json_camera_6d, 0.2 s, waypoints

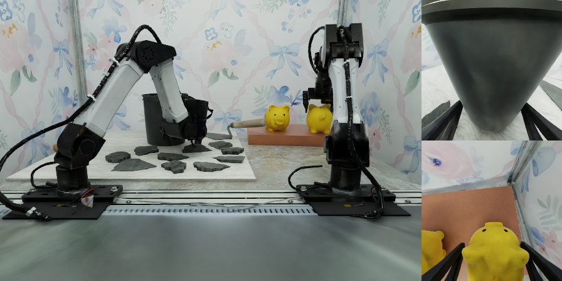R 445 -127 1166, 12 69 72, 98 5 -20, 92. L -140 -50 1065, -54 -10 83, 84 -14 53, 92. Camera 275, 0 -97 -23
{"right": {"position": [0.445, -0.127, 1.166], "rotation": [0.173, -0.726, 0.665, 0.978, 0.046, -0.204], "gripper": 0.092}, "left": {"position": [-0.140, -0.050, 1.065], "rotation": [-0.059, -0.986, -0.159, 0.838, -0.135, 0.528], "gripper": 0.092}}

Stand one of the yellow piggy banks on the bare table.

{"right": {"position": [0.449, -0.131, 1.176], "rotation": [0.175, -0.750, 0.637, 0.976, 0.047, -0.213], "gripper": 0.092}, "left": {"position": [-0.194, -0.056, 1.092], "rotation": [-0.057, -0.984, -0.171, 0.798, -0.148, 0.584], "gripper": 0.092}}
